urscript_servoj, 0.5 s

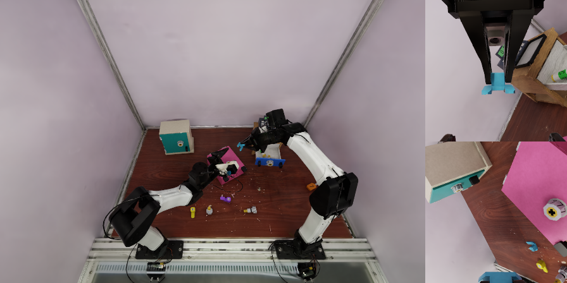R joints 18 102 101 -54 -38 62, 394 -81 250, 26 72 -64, -44 -51 -74, 15. L joints -42 87 39 51 3 51, 335 -7 238, 71 -70 4, -43 -47 -77, 68. Camera -112 59 873, 64 1 -77, 0 -100 -2
servoj([0.3181, 1.7718, 1.7572, -0.9350, -0.6573, 1.0817]) # right
rq_move(216) # right
servoj([-0.7361, 1.5221, 0.6769, 0.8910, 0.0440, 0.8837]) # left
rq_move(75) # left

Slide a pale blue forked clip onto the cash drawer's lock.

servoj([0.3271, 1.7681, 1.7558, -0.8934, -0.6462, 1.0967]) # right
rq_move(255) # right
servoj([-0.7364, 1.5276, 0.6911, 0.9125, 0.0345, 0.8723]) # left
rq_move(72) # left
